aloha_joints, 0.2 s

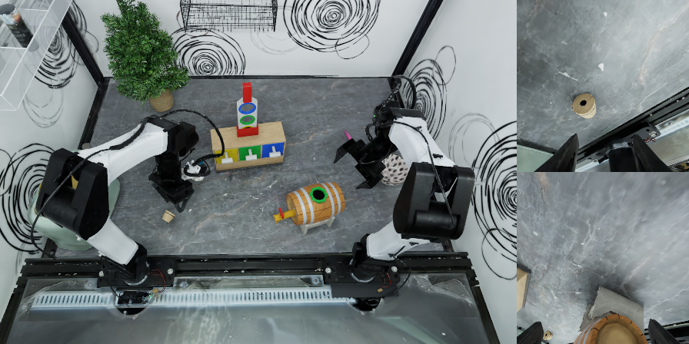R joints -9 85 62 -68 -20 41, 252 -284 112, 3 33 -94, -76 -61 -24, 94. L joints -27 90 62 -80 3 16, 171 208 88, -31 12 -94, -65 -75 12, 50. Camera -199 -8 881, 51 -2 -86, -2 -100 1
[-0.475, 1.578, 1.077, -1.388, 0.047, 0.287, 0.53, -0.151, 1.488, 1.090, -1.185, -0.356, 0.711, 0.99]

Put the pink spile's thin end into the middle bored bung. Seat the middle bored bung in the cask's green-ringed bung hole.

[-0.412, 1.650, 0.993, -1.254, -0.038, 0.151, 0.53, -0.200, 1.592, 1.134, -0.814, -0.364, 0.185, 0.57]
